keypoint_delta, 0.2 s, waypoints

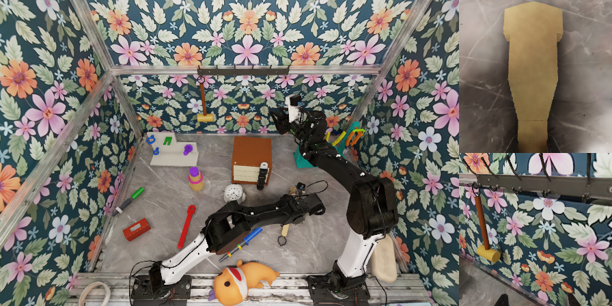R 186 560 674, -54 1 84, 84 0 54, 41. L 258 868 407, 18 83 53, 92 5 -40, 20. Camera 889, 0 77 64, 100 1 0

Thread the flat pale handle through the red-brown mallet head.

R500500500496500497504500502 L495442498492494512528498496
